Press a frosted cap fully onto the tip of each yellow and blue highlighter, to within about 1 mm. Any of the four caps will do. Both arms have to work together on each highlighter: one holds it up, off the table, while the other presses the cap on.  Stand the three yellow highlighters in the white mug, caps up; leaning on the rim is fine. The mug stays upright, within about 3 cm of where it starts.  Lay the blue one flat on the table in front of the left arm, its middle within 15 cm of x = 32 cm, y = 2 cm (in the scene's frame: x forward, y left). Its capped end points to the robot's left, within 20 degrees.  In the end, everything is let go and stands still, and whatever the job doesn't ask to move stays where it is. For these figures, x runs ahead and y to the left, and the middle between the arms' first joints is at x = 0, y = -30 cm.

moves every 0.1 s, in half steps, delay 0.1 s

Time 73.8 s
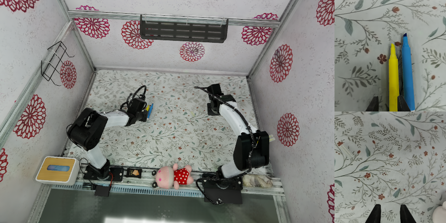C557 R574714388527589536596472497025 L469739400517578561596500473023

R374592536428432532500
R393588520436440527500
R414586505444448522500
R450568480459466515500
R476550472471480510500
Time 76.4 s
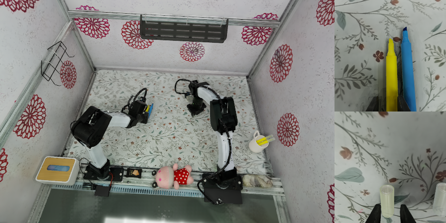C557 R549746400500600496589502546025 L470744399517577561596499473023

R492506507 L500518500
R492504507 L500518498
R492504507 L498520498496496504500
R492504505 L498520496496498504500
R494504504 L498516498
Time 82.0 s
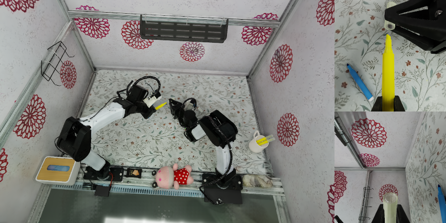C557 R509711404447500585501600500015 L488712388552577537559500419014

R492500495
R492500495
R492500495
R494500494
R496500496
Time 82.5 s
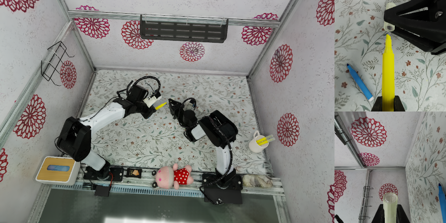C557 R508711404447500585501600500015 L488712388552577537559500419014

hold
hold
hold
hold
hold
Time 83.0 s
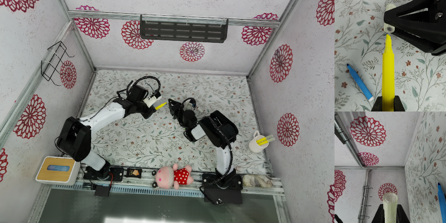C557 R508711404446501584502600500015 L488712388551577537559500419014

R494500494500498500490
R487500491500496500490
R477500486500494500490
R473500482500492502490
R466498477500490502490
R464498475500490502490
R468498476500490502490
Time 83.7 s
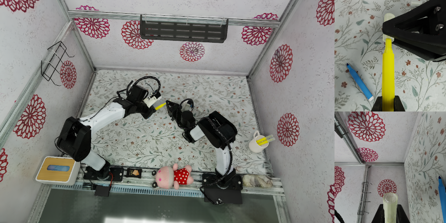C557 R504712401443502582502600499015 L488713387551578537559500419014

R479494484502494502490
R459494467502482502490 L515480515509500491490
R438492453502470504490 L528462526517502485490
R421492434502458504490 L541444537524504478490
R403492417502446504490 L552426546532504471490
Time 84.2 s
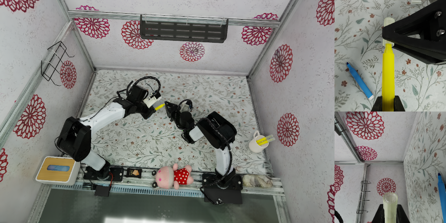C557 R503712400443503582503600499015 L488713387551578537558500419014

R388492400502438504490 L564406553537506465490
R383494389502430502490 L573386561545508460490
R385494391502430502490 L571388561545508460490
R385494391502432502490 L571388559545508460490
R385494391500432502490 L571388559545508460490
R385494391500432502490 L571388561545508460490
R414494420502448502490 L554418546534506471490
R442496450502466502490 L535448533523502480490
R474496478502484502490 L515474517511500491490
R506496504502502502490 L496502500500498500490
R504496502
R502496500
R500494500
R500496500
R500496500
R500496500
R500496500
R500496500
R500496500
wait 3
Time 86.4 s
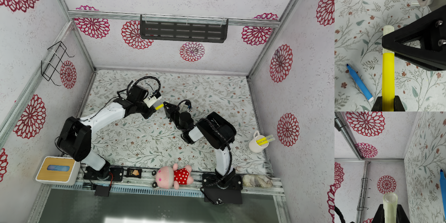C557 R501712399441502581503600499015 L489713388552577537559500419014

hold
hold
hold
hold
hold
hold
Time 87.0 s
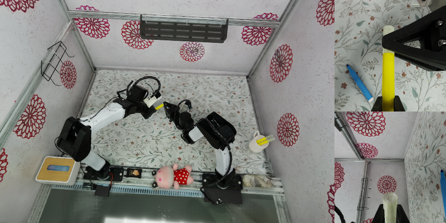C557 R501712399441502581503600500015 L489713388552577537559500419014

hold
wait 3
L494496494498500502516
L489490491498500502516
R513498507498502502490 L475484490498494502514
R527508518496508496490 L465478487498488502500
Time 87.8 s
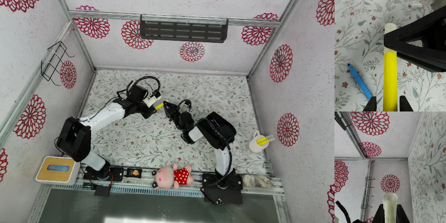C557 R501709399440498580499600502015 L488712388551577538560500420028

R563508539494518494490 L457510513498462502500
R595504559493528492490 L455548540496438502500
R624494550492540481490 L457584568494418502500
R643486531492548469490 L449604590497402508500
R656478488490558447490 L445606591499408510500
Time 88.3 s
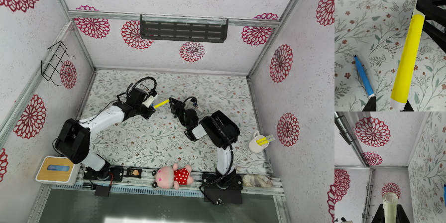C557 R512707405448498585500600502015 L484717391542577549579496438029

R661490459484566429490 L458592574502422506500
R668514443475572414490 L474570548508450501500
R676534438468576404490 L488562531508472499500
R681550434460578399490 L495552516506488502500
R685556429454580395490 L501542512504496502500
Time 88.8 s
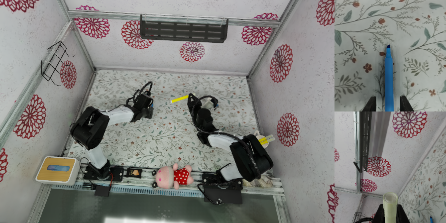C557 R538690397483503598529596502015 L477735401517579559596499474029

R689556423444576394490 L505524508
R690550417436572395490 L504512506
R692542411426570395490 L502510502
R687524407422566398490 L500512500
R685514403420564400490 L500514498498502506500
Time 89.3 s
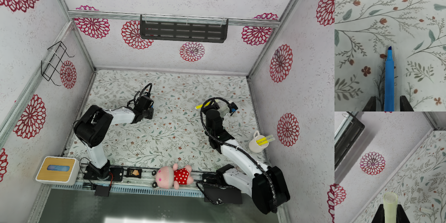C557 R568687385529519594564569467015 L477738403517577562597498475029

R682512395418562402490 L500514496496502506500
R676512392419560412490 L500514496496502506500
R666504391424560422490 L498508498
R652502394437556443490
R640506397451554462490
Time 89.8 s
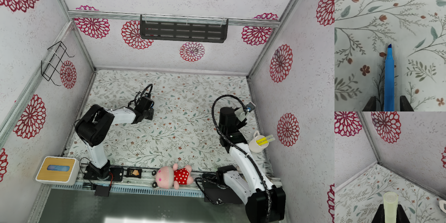C557 R600685370570523568564521426015 L477739403516578561597499475029

R632514397462552477490
R625524402467552487490
R612534413471544494490
R601538428476538498490 L502496502
R576554452478524500490 L502496504
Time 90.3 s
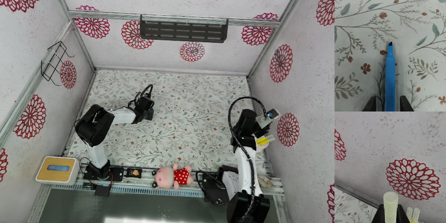C557 R626683353591520537536507407015 L477740402515578560597501475029

R558568473480512502490 L502496502
R535588485480502502490
R519594488486500501490
R507598481488500501490
R502592478492502499490
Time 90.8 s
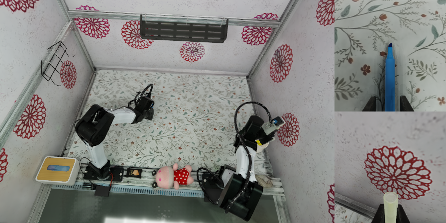C557 R636697350593524529530502405015 L477739403515578561597501475029

R502588474492504499490
R504586474492504497490
R504566478494506496490
R505548482496506496490
R505518486498506496490
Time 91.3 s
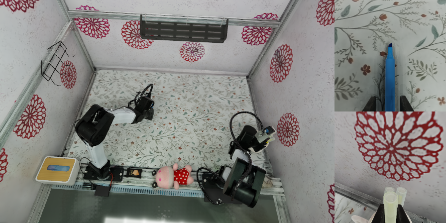C557 R635715348592525530531500405015 L477739402515578561597501475029

R505508484496506496490
R504508480494506498490
R502516478488506501490
R502524476484506503490
R502526476484506503490
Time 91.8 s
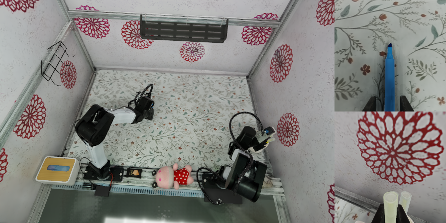C557 R636713349593521531531504405015 L477739402515578561597501475029

R500524478484506503490
R501520484488504503490
R501512488490504503490
R501506492494504500490
R500502494
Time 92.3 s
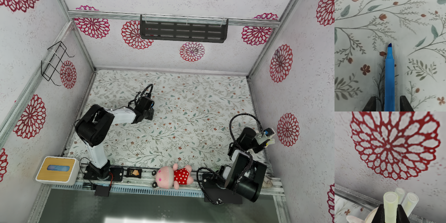C557 R636716346593524529530499404015 L477739402515578561597501475029

hold
hold
hold
hold
hold
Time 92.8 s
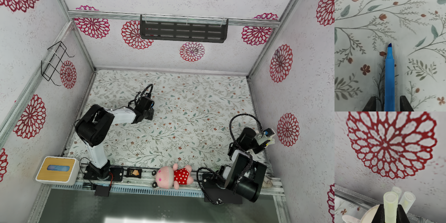C557 R636717345593524527528498404015 L477739402515578561597501475029

R500500502502500500514
R500500502502500500511
R500500502502500500509
hold
hold
hold
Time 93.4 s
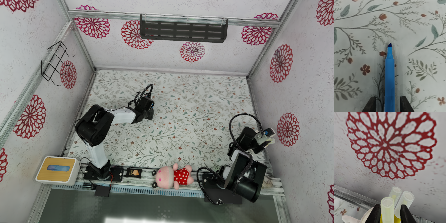C557 R636716345593524527528498404025 L477739402515578561597501475029

R492490499
R484480497
R464464497496496502500
R450456498490494505500
R430462528467474513500
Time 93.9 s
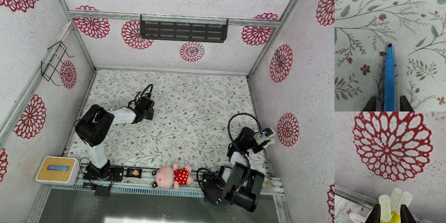C557 R633712346593521530530500405025 L477739402515578561597501475029

R414476551443458518500
R399496574418442524500
R390514581402430528500
R384522583396424528500
R378522580394418528500
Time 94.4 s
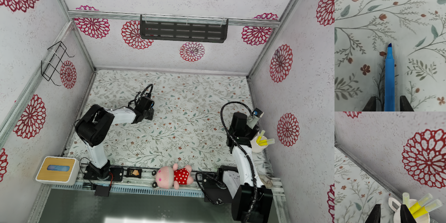C557 R615700362577540549560479423025 L477739402515578561597501475029

R374534576398416530500
R373544570402414530500
R373570564410416531500
R374592560414418533500
R374600558418420534500
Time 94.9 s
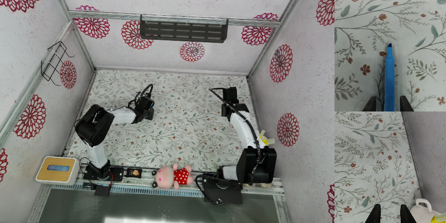C557 R594706384543578545590462479025 L477739402515578561597501475029

R374596560422420534500
R373586564427420536500
R372582560429420536500
R391580541436430533500
R409578517442440529500
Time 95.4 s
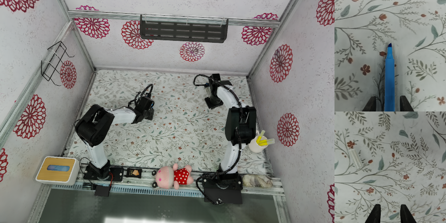C557 R573726404513597519591481536025 L477739402515578561597501475029

R440558483456460522500
R464538471469476514500
R477514462479486510500
R482502469485492507500
R484502471487494507500
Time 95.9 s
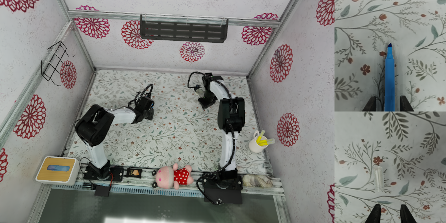C557 R566736408503600504584495554025 L477739402515578561597501475029

R484502471487494507500
R484502471487496507500
R486502471487496507500
R488502475488496505500
R492502481490498505500
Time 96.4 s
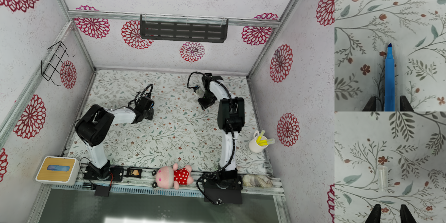C557 R564736407501600502583498556025 L477739402515578561597501475029

R495500488494498502500
R498500494
hold
hold
hold
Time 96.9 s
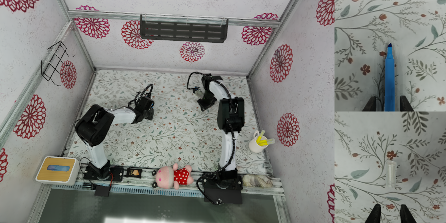C557 R563736404500600498582501557025 L477739402515578561597501475029

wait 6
R489514517 L500512500
R478528532 L502524500
R479544534 L502534500
R484554523500500500500 L502546498
R495544512 L500552496
R501534510 L498546496
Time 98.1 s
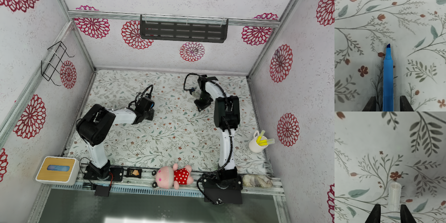C557 R560743408500600497581502559025 L478742403516577561597500475029

R502522506 L498532498
R502518500 L498524500
R502512500 L498522500
R504512498 L496524498
R504512496 L496524496
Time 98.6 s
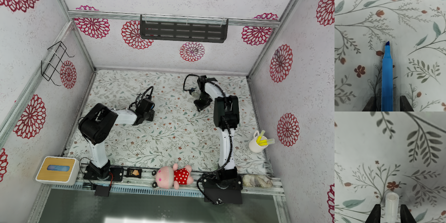C557 R560745409500600499581501559025 L478743403517577562597500474029

R504512496 L496524496
R504510496 L496522496
R504508498 L496512496
R502504498 L498504498
hold
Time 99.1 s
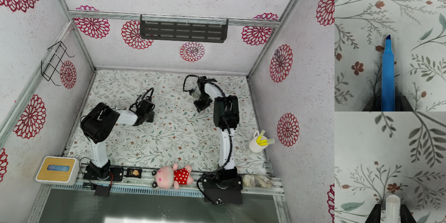C557 R560747409500600498581501558025 L478747402515578560597501475029

hold
hold
hold
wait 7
R500498500500500500474 L500500500500500500470
R500498502500500500474 L500500500500500500470
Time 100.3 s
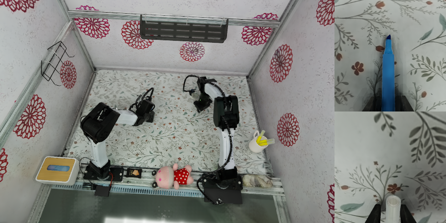C557 R560747409500600498582501558020 L478747402515578561597501475021

R500498502500500500486 L500500500500500500487
R500498502500500500486 L500500500500500500486
R500498502500500500486 L500500500500500500486
R500482502 L500496500
R500466502 L500494500
R490440503508510505490 L500488500
R480418504517518513490 L500480500
R458412501536542529490 L500468500
